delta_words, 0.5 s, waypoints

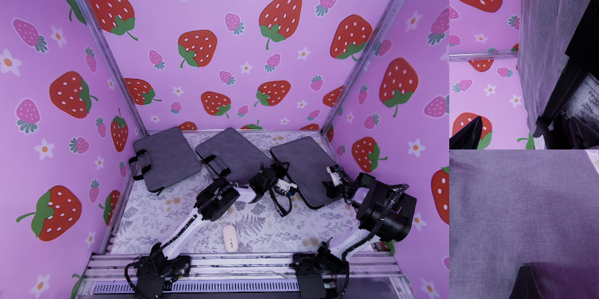R 493 833 471, -23 64 73, 95 -2 32, 0. L 294 808 529, 75 20 64, -15 98 -13, 92. Camera 879, -1 77 64, 100 1 0

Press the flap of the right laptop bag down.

R left 5 down 15 near 7 tipnear 2 tipleft 1 L left 8 down 7 away 24 tipnear 1 ccw 5 tipleft 1 open 1
